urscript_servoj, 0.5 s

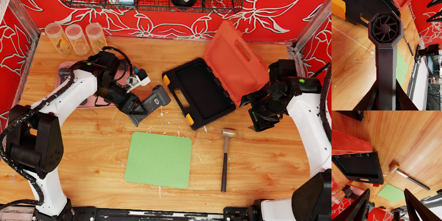R joints -1 89 76 -69 -13 68, 303 -277 144, 15 22 -96, -92 -33 -22, 71. L joints -18 116 89 -59 47 24, 338 65 104, -18 -72 -67, -63 -44 64, 31. Camera -2 -4 852, 41 -1 -91, 0 -100 2
servoj([-0.0223, 1.5532, 1.3227, -1.1961, -0.2217, 1.1898]) # right
rq_move(66) # right
servoj([-0.3116, 2.0248, 1.5460, -1.0215, 0.8199, 0.4249]) # left
rq_move(172) # left

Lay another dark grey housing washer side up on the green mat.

servoj([0.3747, 1.5855, 1.4118, -1.0571, -0.4432, 1.2423]) # right
rq_move(63) # right
servoj([-0.4552, 1.9466, 1.4150, -0.8520, 1.0303, -0.0653]) # left
rq_move(255) # left
